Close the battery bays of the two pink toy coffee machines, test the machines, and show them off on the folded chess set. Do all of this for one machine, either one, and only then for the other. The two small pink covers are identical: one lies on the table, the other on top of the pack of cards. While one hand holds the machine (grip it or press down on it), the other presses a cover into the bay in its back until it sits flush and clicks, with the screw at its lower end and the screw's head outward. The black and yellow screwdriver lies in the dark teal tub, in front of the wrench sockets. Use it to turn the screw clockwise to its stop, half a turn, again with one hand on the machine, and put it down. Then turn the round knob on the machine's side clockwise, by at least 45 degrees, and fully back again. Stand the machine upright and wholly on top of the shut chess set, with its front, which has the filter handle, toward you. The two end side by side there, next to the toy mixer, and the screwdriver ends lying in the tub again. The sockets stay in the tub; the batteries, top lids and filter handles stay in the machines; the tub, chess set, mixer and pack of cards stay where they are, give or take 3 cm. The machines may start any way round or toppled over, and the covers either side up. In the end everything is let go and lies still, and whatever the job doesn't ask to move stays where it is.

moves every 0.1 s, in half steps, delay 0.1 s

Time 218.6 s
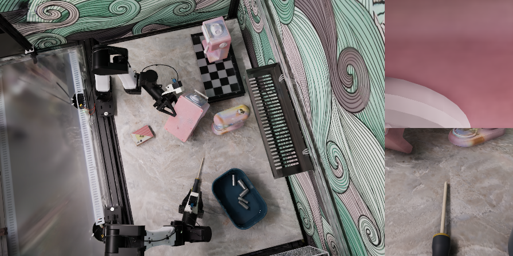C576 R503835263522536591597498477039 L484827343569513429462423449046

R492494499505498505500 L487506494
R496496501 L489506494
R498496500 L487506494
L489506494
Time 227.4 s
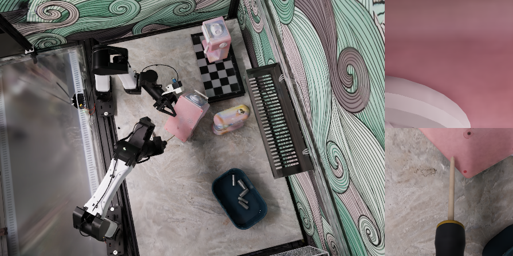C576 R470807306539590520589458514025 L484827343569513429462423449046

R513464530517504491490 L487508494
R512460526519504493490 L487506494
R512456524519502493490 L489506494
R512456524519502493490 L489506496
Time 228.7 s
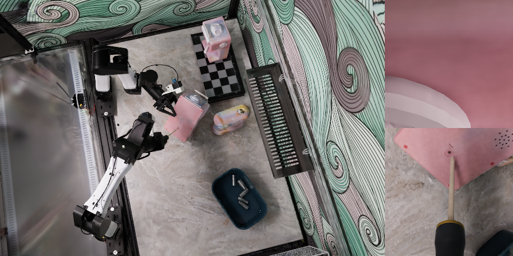C576 R472803310543586526588453510025 L484827343569513429462423449046

L487506496
R498504500 L487506496
R498504500 L487506494
R498504500 L487508494
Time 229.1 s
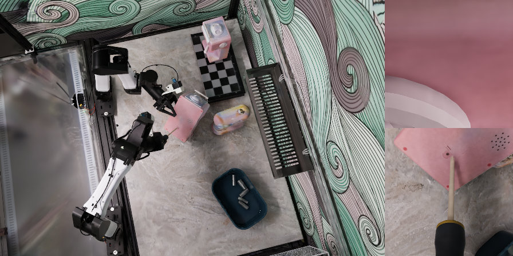C576 R472802310543586527588454510025 L484827343569513429462423449046

R500504500 L487508496
R500504498 L489506496
R500504498 L487508494
R500504498 L489506494
L487506496
L487506496
L489506494
L489506494
R500508502496502501490 L487506496
R501512504494502501490 L487506496
R503514508492502501490 L489506494
R505518509490504502490 L487506494
R507520509490504500490 L487506496
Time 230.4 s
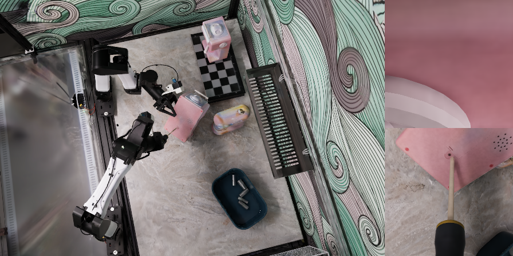C576 R472802311542587526588454510025 L484827343569513429462423449046

R505520507490506500490 L487506494
R503516504492504499490 L489506494
R503510504494504499490 L489506494
R502508502496504499490 L487506496
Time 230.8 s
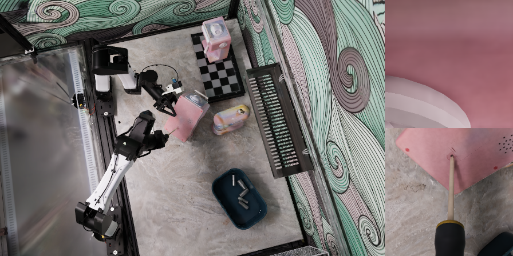C576 R472804312542588524589455511025 L484827343569513429462423449046

R502508502496504499490 L487506496
R502508502496504499490 L487506496
R502506502496504499490 L489506494
R502506502 L487506494
R502504502 L489506496
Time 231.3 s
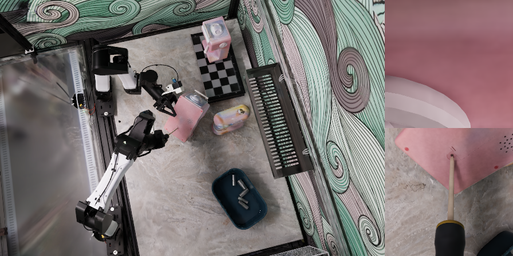C576 R472805312542588522589455511025 L484827343569513429462423449046

L489506496
L489506496
L487506494
L489506496
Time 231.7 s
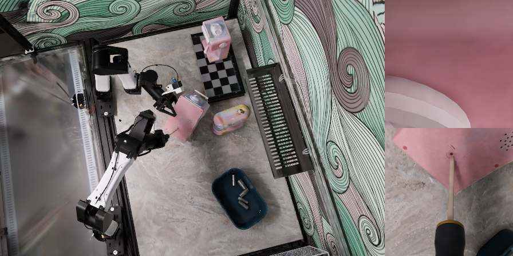C576 R473805312543588521588455511025 L484827343569513429462423449046

L489506496
R498500502 L487506494
R497500505 L487506496
R497500505 L489506496
R498500502 L489506494
R500500500 L487506496
L487506496
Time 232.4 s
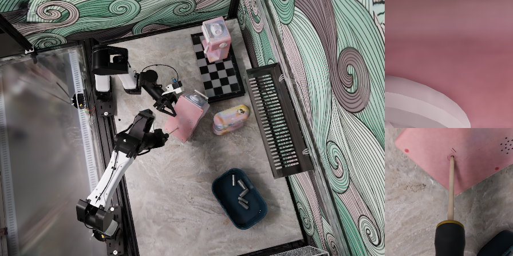C576 R472805313543588521588455511025 L484827343569513429462423449046

L487506496
L489506496
L489506496
L487506494
L487506496
L487506496
R502502500 L487506494
L489506494
L489506496
L489506496
L487506496
L487506496
L487506494
L489506496
L489506496
R502504502 L487506496
R502506502 L487506494
R502506502 L487506494
R502504502 L489506496
R500504500 L487506496
R500506500 L489506496
R500504500 L487506494
R500506500 L487506496
R500504500 L487506496
R500504500 L487506496
R500504500 L487506496
R500504500 L489506496
R500508502 L487506494
R503510504 L487506496
R503510504493488493490 L487506494
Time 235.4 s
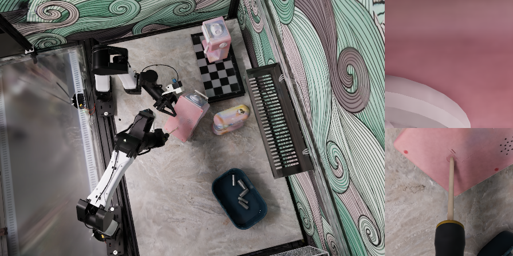C576 R472806313543588522588454511025 L484827343569513429462423449046

R503508504487476484490 L487506494
R503508504480464477490 L487506494502506502490
R505508503478460473490 L487506494502506500490
R505508505475458471490 L487506494502506500490
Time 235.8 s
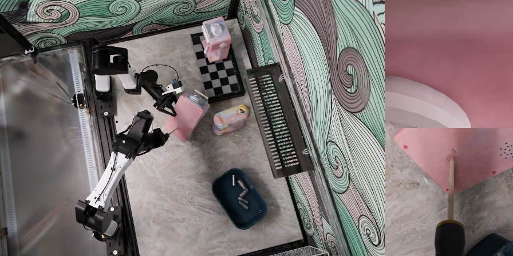C576 R472806313548585522582448525025 L484827343569513429462423449046

R505506505477456471490 L487506494502506502490
R505504505477456471490 L487508494502506502490
R505504507477454471490 L487508494502506502490
R505504507475454471490 L487506494502506500490
